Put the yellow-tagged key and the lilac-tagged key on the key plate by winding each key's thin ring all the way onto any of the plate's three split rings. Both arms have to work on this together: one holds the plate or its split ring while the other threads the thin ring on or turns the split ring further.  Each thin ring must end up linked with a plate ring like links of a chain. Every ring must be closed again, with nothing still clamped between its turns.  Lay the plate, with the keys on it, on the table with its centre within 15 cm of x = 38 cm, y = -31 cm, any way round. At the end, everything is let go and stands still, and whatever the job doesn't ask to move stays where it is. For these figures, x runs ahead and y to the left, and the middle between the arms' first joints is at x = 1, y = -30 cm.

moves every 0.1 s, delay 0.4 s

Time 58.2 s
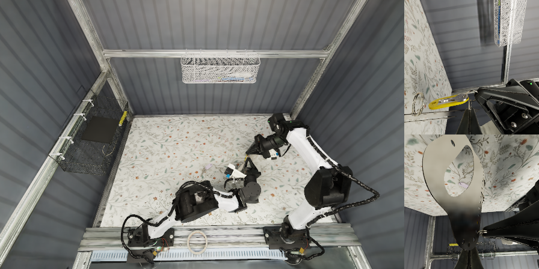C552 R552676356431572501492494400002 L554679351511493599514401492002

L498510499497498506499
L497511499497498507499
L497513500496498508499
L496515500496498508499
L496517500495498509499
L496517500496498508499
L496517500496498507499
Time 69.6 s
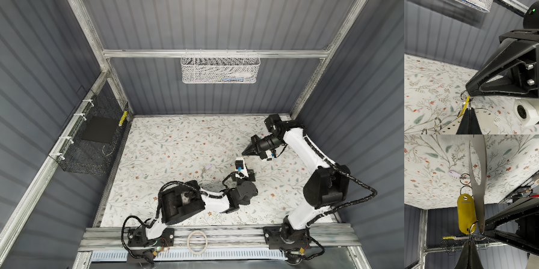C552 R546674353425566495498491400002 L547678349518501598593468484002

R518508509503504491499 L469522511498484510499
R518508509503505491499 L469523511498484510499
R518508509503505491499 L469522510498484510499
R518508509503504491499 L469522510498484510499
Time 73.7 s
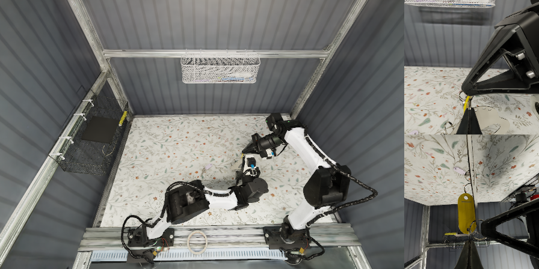C552 R547672355423564498497494400002 L548677351500504600600498500002

R517514501499504489499 L466506504501478503499
R518514501499504489499 L466506503501478503499
R517513501499504489499 L466506503502479503499
R517513501499504489499 L465506503502479503499
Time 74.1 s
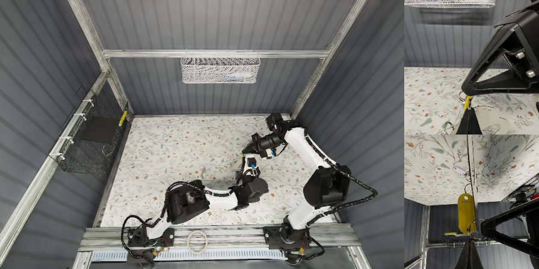C552 R547672355423564498497494400002 L548677351500503600600499500002

R517513501499504489499 L465506503502479503499
R517514501499504489499 L466506504501479503499
R518514501499504489499 L466506504501479503499
R518514501499504489499 L466506504502479502499
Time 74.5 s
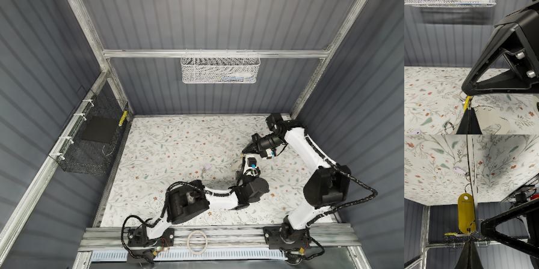C552 R547672355423564498497494400002 L548677351499504600600500501002

R517513501499504489499 L466506503502479503499
R517513501499504489499 L466506503502479502499
R517514501499504489499 L466506503502479503499
R517513501499504489499 L466506503501479502499
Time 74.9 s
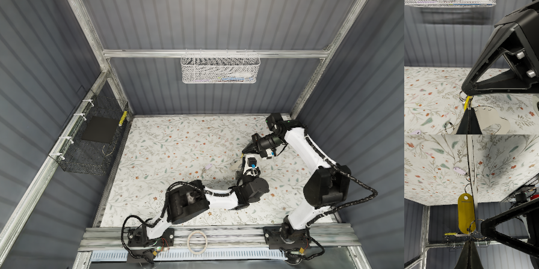C552 R547672355423564498497494400002 L548677351499504600600500501002

R517513501500506489499 L467508503501479497499
R517514501502508489499 L469509503500479491499
R517512501503510489499 L470510503500479487499
R515509501505511490499 L470509503500479485499
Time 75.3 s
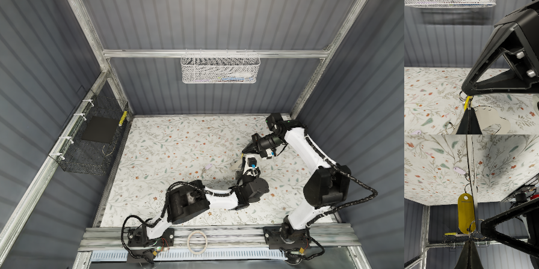C552 R547672355423564498497494400002 L548677351499504600600500501002

R514506502505511491499 L470509504502480484499
R513508502505511492499 L470512504502481486499
R512510503505511492499 L471518505503483488499
R512511504505512491499 L473520506503485491499
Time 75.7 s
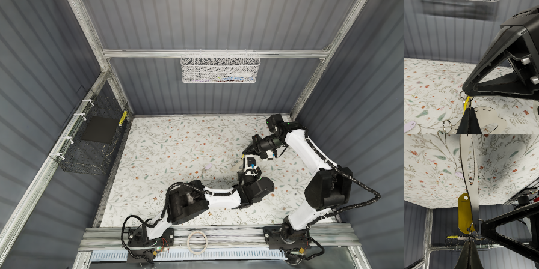C552 R548674355425567502493495400002 L549678351497510599599490504002

R512508505505509492499 L472518507504486497499
R513506507505508492499 L473516509504487503499
R513505508504506492499 L474515510503488508499
R513506507504506492499 L474516510503489511499
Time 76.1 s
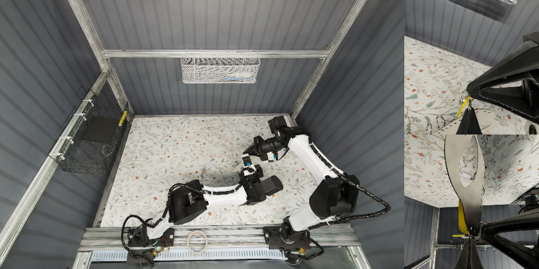C552 R548674354426567509486498401002 L550678350494516598593466512002

R513505508505505492499 L474516510503490513499
R513505508505505492499 L474516510503491514499
R513505508505505492499 L475516510503491514499
R512505507504505493499 L479514508502492512499
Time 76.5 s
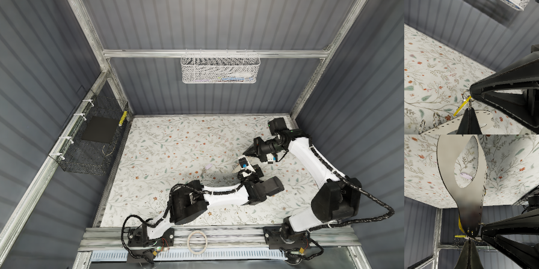C552 R548674353426567511484498401002 L549678349492517598588456515002

R511505507504504493499 L479514508501492512499
R511505507504504493499 L479514508501492513499
R512505507504505493499 L479514508501493513499
R512505507504505493499 L480514508502493513499
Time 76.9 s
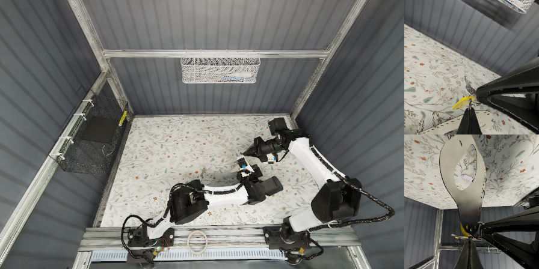C552 R548675354427568511483498402002 L548679350490516598588456516002

R512505507504505493499 L480514508502493513499
R512505507504505493499 L479514508501493513499
R511504507504504494499 L479513508501493513499
R511504507504504494499 L479513508501493513499
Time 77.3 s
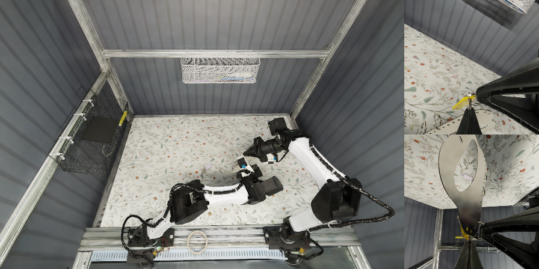C552 R548675353427568511483498401002 L548679350490516598588456516002

R511504507504504494499 L479513508501493513499
R511504507504504494499 L479513508501493513499
R511504507504505494499 L479513508501493513499
R512504507504505494499 L479513508501493513499
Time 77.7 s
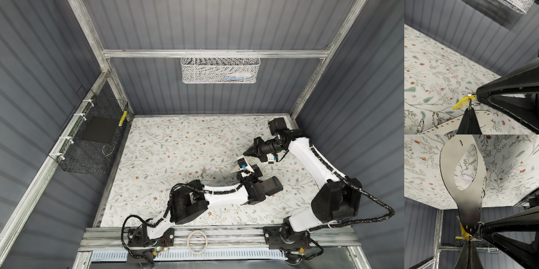C552 R548675353427568511483498402002 L548679350490516598588455516002

R511504507504505494499 L479513508501493513499
R511504507504504494499 L479513508501493513499
R511504507504504494499 L479513508501493513499
R511504507503503494499 L484511507501496518499
R511504507502501494499 L488510506501499524499
R511504507501499494499 L492507506502501528499
R511503507500498495499 L496504505502503530499
R510504507499498495499 L500502505502504530499
R509504507499497496499 L503500504502505529499
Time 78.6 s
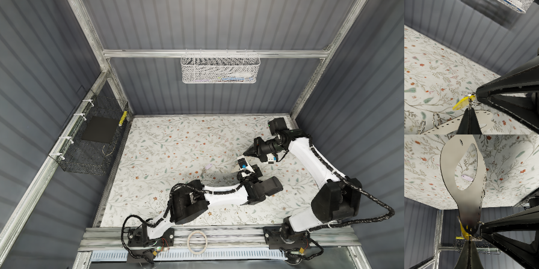C552 R548675354428568511483498401002 L548679350490515598589458515001

R507504507499496497499 L503499504502505528499
R505505506499495497499 L502499503502506527499
R504506506498495498499 L500500503502507525499
R503506505498495498499 L499500502503508524499
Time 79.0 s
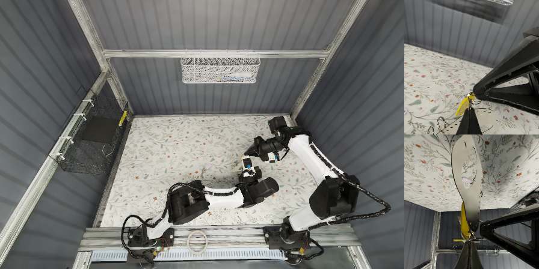C552 R550675354429570508486497401002 L549679350494510599597478508001

R502504505499496499499 L498498502503508522499
R501503505 L498497502504507521499
R501503505 L498497502504506523499
R501504505 L498497502504506525499
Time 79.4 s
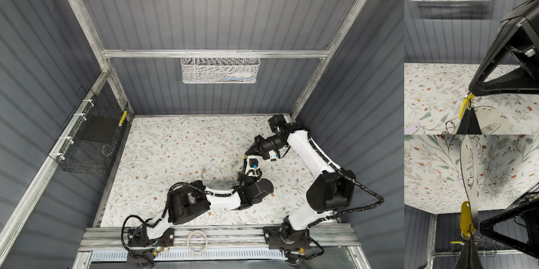C552 R551675354430571502491493401002 L550680350500507600600503500001

R501504505 L497498502504504527499
R500504505 L497497502503502527499
R500503504 L498497502503500527499
R500502503 L498497501503499527499
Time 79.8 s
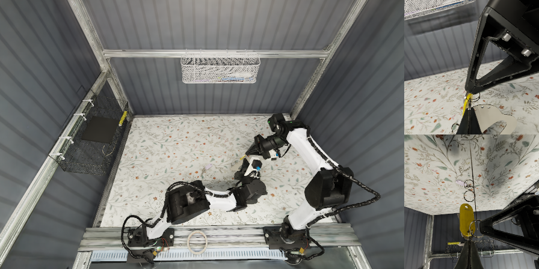C552 R551675354430571500493493401002 L549680350508504600597525492001

R500502502 L498496500503499527499
R500502502 L498495500502500527499
R500502502 L498495499502500527499
R500502501 L499494499502500527499
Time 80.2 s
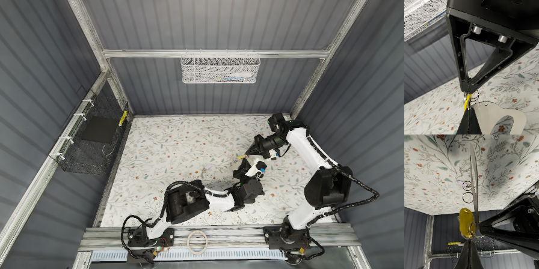C552 R551675355430571499493493400002 L549680351510503599584553490001

L499493499502500527499
L499492498503500527499
L500492498503500527499
L500491498503500527499
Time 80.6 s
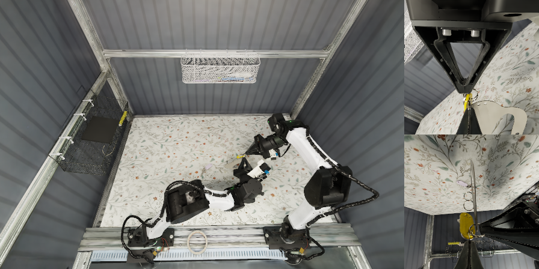C552 R551676355430571500493493400002 L549680351509503599569572491001

L501491498502500527499
L501490498502500526499
L502490498502500526499
L502489498503500526499
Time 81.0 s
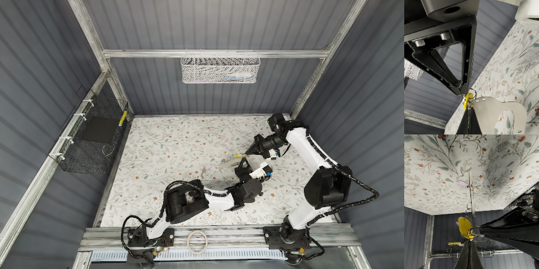C552 R551676355430571500493493400002 L549679351509503600543590493001

L503489498503500526499
L503488498503500526499
L503488498503500522499
L504488498502500518499
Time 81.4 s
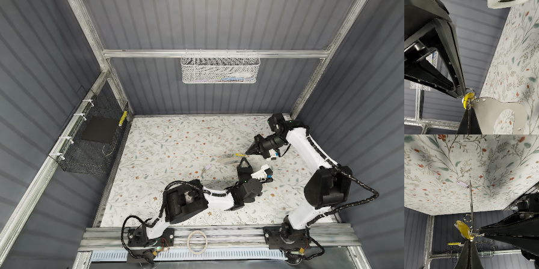C552 R552676355430572500493493400002 L549679352509504600517598495001

L504489497502500511499
L503489497501500506499
L503489497
L503489497
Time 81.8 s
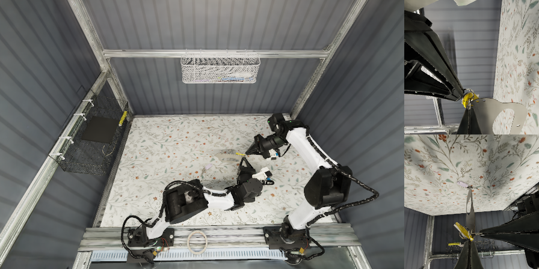C552 R552676355430572500493493400002 L549678352509504600495600497001

L504489497
L504489497502500496499
L503489497502500496499
L503489497502500495499
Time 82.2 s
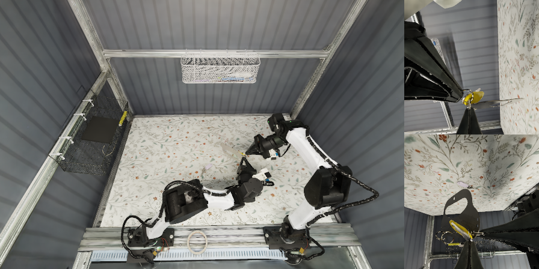C552 R552676355430572500493493400002 L549679352509504600485599497001

L503489497502500494499
L504490498501500494499
L503490499501500494499
L503491499501501494499
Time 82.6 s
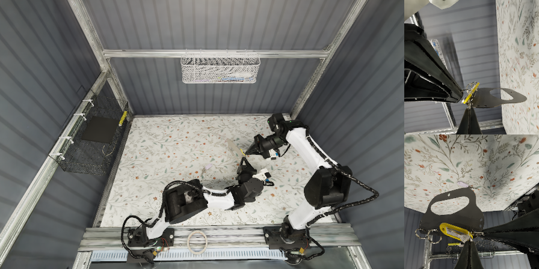C552 R551676355430572500493493400002 L549678352508504600482598497001

L504492499501501495499
R501502500 L504493499501502495499
R501502500 L504493500501502495499
R501502500 L504494500501502496499
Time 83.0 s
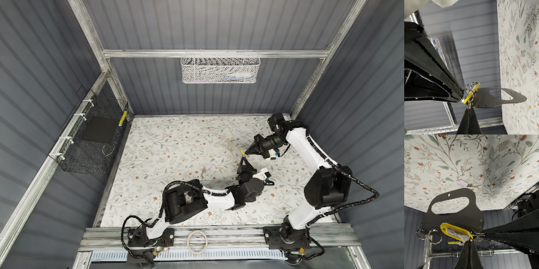C552 R551675355429571500494493400002 L548678352506504600482598497001

R501502500 L504494500501502496499
R501502500 L504495500501502497499
R501502500 L503495500501501497499
R501502500 L503495500
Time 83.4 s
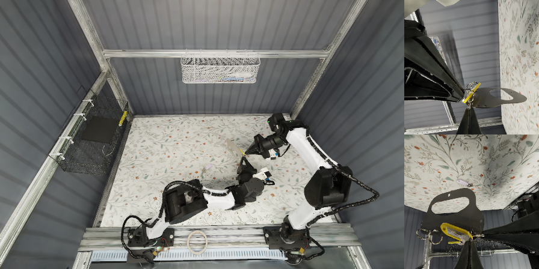C552 R551675355429571500494494400002 L548677352506504600484599497001

R501503500 L503496500
R501503500 L502499500
R500503500 L501502500
R500503500 L500506500
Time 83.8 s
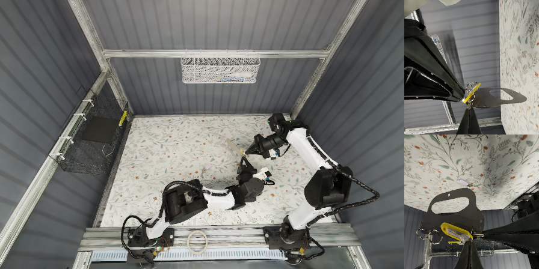C552 R551675355429571500493494400002 L548677352506504600485599497001

R500503500 L500509500
R500504500 L500508500
R500504500 L500506500
R500504500 L500506500
R500504500 L500506500
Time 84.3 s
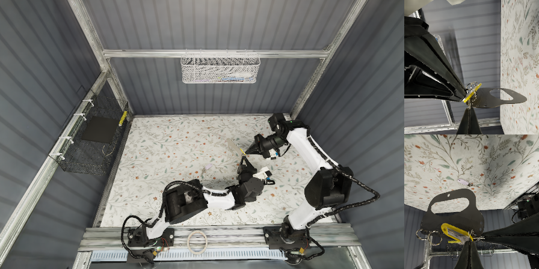C552 R551675355429571501493494400002 L548676352506503600487599498001

R500504500 L500507500
R500504500 L500507500
R500504500 L500507500
R500504500 L500507500
R500504500 L500506500
R500504500 L500506500
R500504500 L499511500
R500503500 L499515500
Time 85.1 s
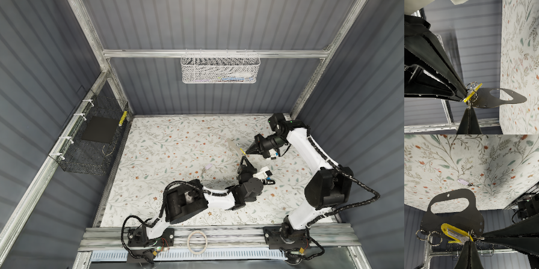C552 R551675355429571501493494400002 L548676352506502600489599499001

R500503500 L499517500499501503499
R499502501 L498516500499500504499
R499501501 L497515500498499505499
R499501501 L498507500498499506499
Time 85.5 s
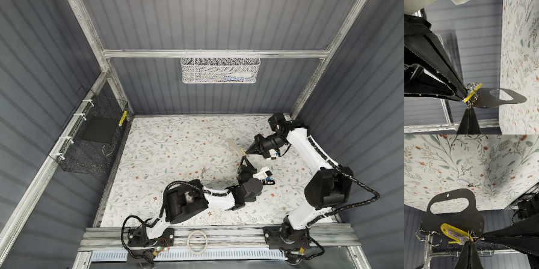C552 R552675355430571501493494400002 L549676352507502600490599499001

L499499500498499506499
L499499500498499506499
L498499500498499506499
L498499500498499506499
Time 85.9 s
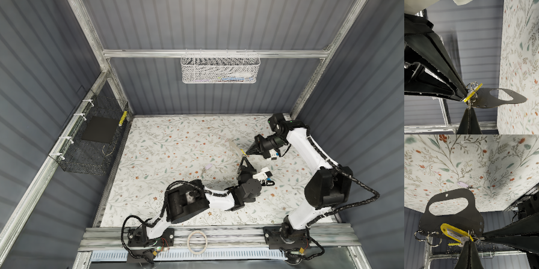C552 R552676355431572500493493400002 L549677352508501600492600500001

L498498500499499506499
L498498500499499506499
L498498500499499505499
L498498500499499505499
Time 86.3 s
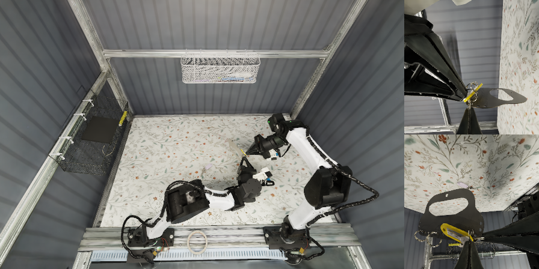C552 R552676355431572500493493401002 L549678352508501600492600499001

L498498500499499505499
L498498500499499504499
L498499501
L499499501
hold
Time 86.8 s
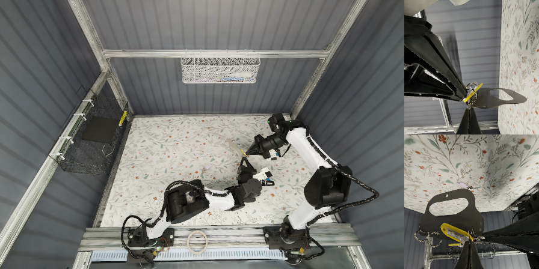C552 R552676355431572500493493401002 L549678352508502600490599499001

hold
hold
hold
R499499500501500500514
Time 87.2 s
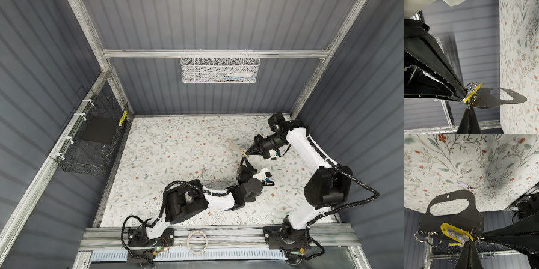C552 R552676355430572500493493401002 L549678352508503600486599498001

R500499500501500500507
hold
R500497501 L499502499
R500497501 L499503499
R500497500 L499503500
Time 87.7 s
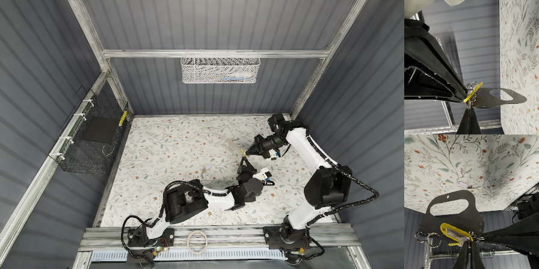C552 R552677355430572499493492401010 L549677352507503600487599498001

R500497500 L499503500
R501496500501500500507 L499503500
R502495500501500500507 L500503499
R502496500501500502505 L499503500499500492499
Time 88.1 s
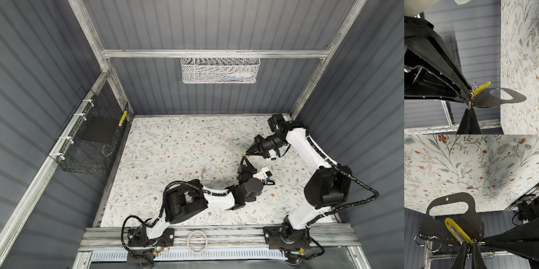C552 R552677355430572500493493401007 L549677352507503600487599498001

R502497499501500504500 L499504500499500484499
R503497499502501506500 L499504500498500478499
R503498498502501507500 L500505499498500474499
R503499498503500507500 L500506499498500473499
R503499498503500507500 L499506499498499472499
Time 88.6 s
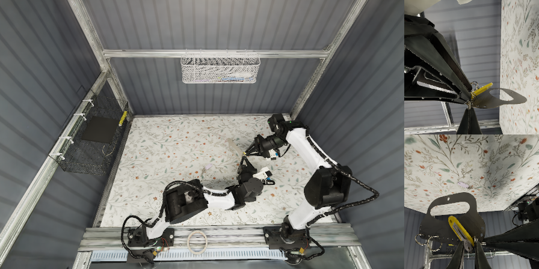C552 R552676356430571500493493400013 L549676352507502600492600498001

R503500498503500507500 L499507500498499471499
R502499498503500507500 L499508500498499471499
R501496498504500508500 L499509500497499472499
R500493499505500510500 L500511500497499473499
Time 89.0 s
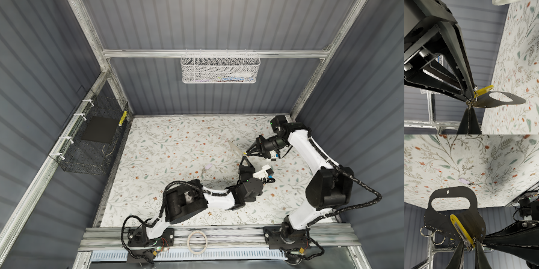C552 R553677356426567502492494401013 L549676352508503600514599496001

R499491499505499508500 L500513500497499474499
R498491500505499507500 L501513500497499474499
R497490500504499505500 L501514500497499475499
R497491499503499504500 L501515500497500475499
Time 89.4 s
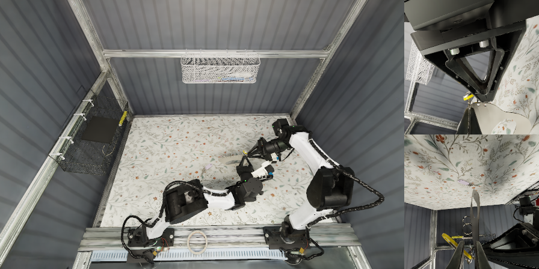C552 R555679355423563503490493401013 L549676352508502600546588495001

R498491499503499504500 L502516500497500476499
R498491499503499504500 L502517500496500476499
R498492499502499503500 L503518500496499476499
R499495499 L503519500496499477499
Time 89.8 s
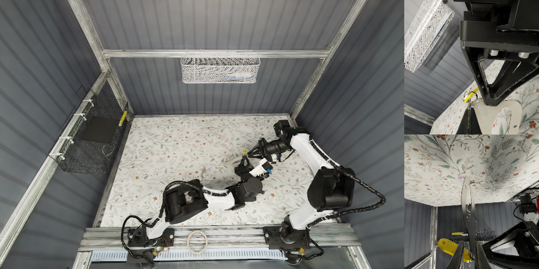C552 R554679355421562504490494401013 L549675352508501600567574494001

R499498500 L504519500496500477499
L505519500496500477499
L505519500496500477499
L506519500496499478499
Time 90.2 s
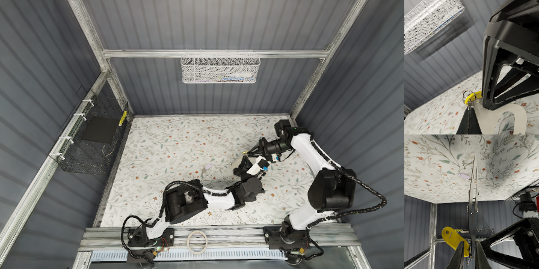C552 R554677355420560505491496400013 L549675352508501600586551493001

L506519500496499478499
L506520500496500478499
L506523499496500479499
L506524499496500479499
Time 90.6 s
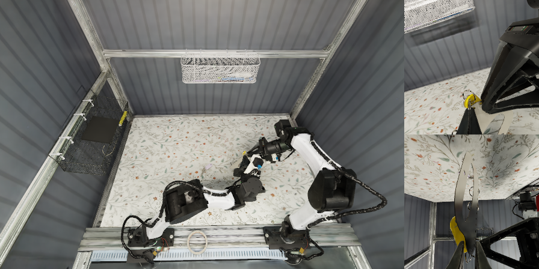C552 R554677355419559505492496400013 L549675352508500600597525492001

L506524499496499479499
L507524500496499479499
L506524500496499487499
L505524500497500495499
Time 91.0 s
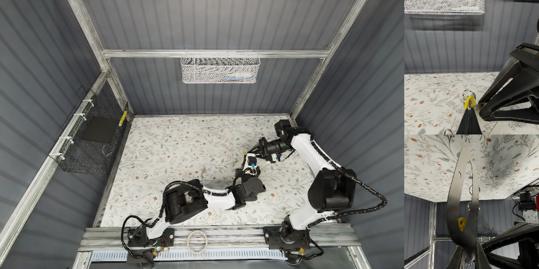C552 R554677355419559505492496400013 L549673352509500600600496491001

L505524500497500502499
L505524500497500506499
L504524500497500507499
L504524500497499508499
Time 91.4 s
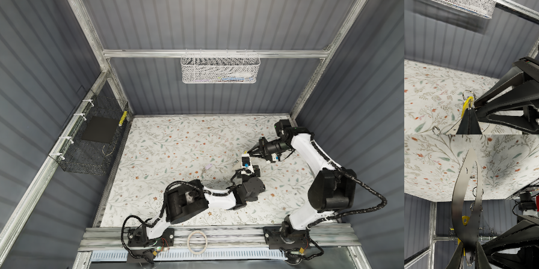C552 R554677355419559505492497400013 L550673352509500600595470492001

L504522500498499508499
L502515499499500506499
L501507499499500504499
hold
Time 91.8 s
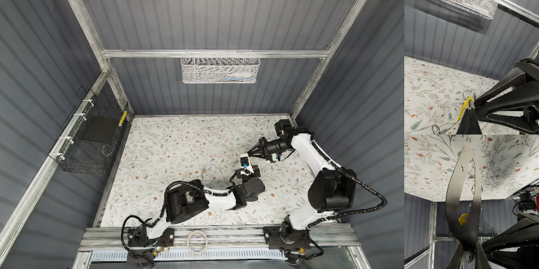C552 R554677355419559505492497400013 L550676352509501600595469492001

L499498500
L499497500
L499496500
L499496500
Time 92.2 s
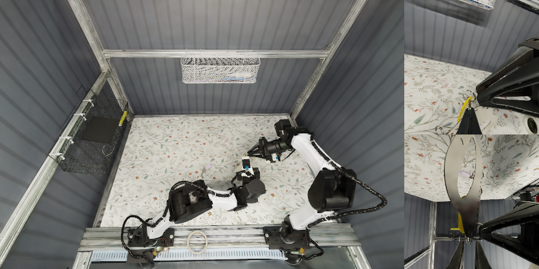C552 R554677355419559505492497400013 L551680351509503600596475492001

L499496500
L499496500
L499496500
L499496500
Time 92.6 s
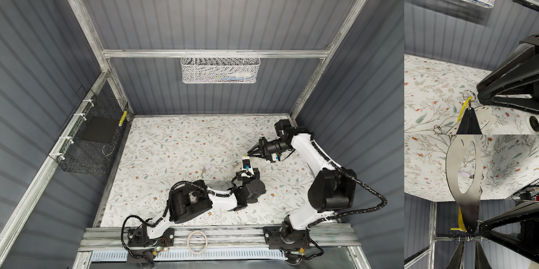C552 R554677355419559505492497400013 L551681351509503600597475492001

L499496500
L499496500
L500496500
L499496500
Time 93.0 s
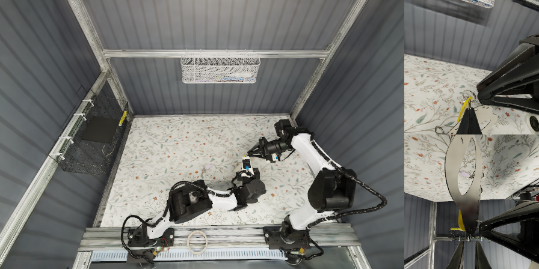C552 R554677355419559505492497400013 L551681351509503600597476492001

L499497500
L500497500
hold
hold
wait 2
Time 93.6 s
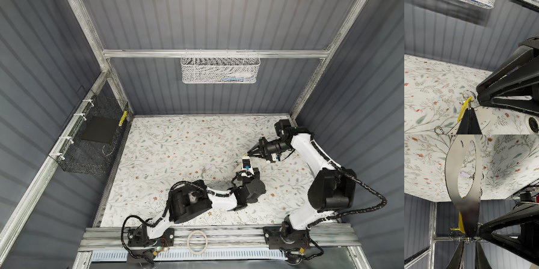C552 R554677355419559505492497400013 L551680351509503600597475492001

R500500500500500502500 L501500500500500491499
R499499500501500503500 L501500500499500483499
R498499501501500504500 L502499500499500476499
R497499500500500506500 L502499500499500473499
R496499500500500507500 L502499500499499471499
R495499499499500507500 L503499500498499470499
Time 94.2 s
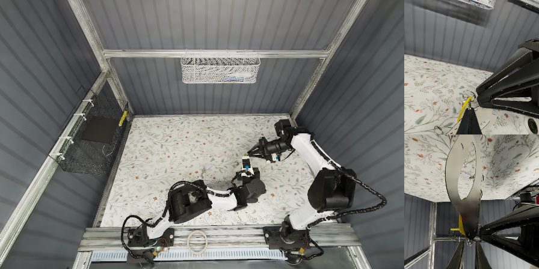C552 R554677355419559505492497400013 L551680351509503600596473492001

R495500498499500506500 L503500500499500477499
R496501498499500505500 L502502500499500486499
R497502497498500504500 L502504500499500493499
R498502497498500503500 L502504500499500496499
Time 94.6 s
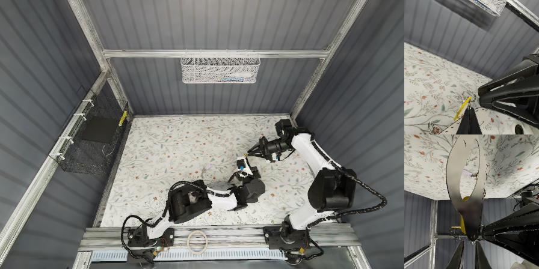C552 R554676356418557506491498400013 L551679352508502600585447494001

R498501497498500503500 L502504500
R498502497 L502504500
R499501498 L502503500
L502503499
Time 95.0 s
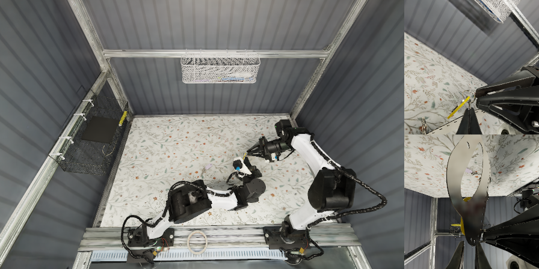C552 R553676356417555506492498400013 L551678352508502600579439495001

L501503499
L501503500
L501503500
L501503500
